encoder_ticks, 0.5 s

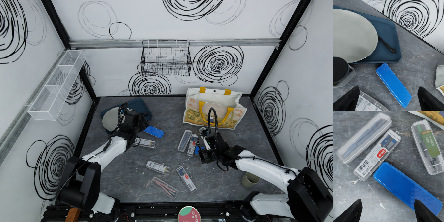R joints 34 74 39 -23 7 12, 268 -149 78, 51 18 -84, 34 -94 0, 75. L joints -18 85 50 -4 -14 -39, 411 216 147, 80 0 -61, 30 -88 38, 86. Camera -129 60 892, 64 -1 -77, -2 -100 0
2435,2895,2489,1785,2132,2187,75,1842,3017,2619,2004,1884,1603,86

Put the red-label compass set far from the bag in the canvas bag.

2692,3173,2850,1330,2041,2353,66,1838,3432,3215,1392,2023,1239,79
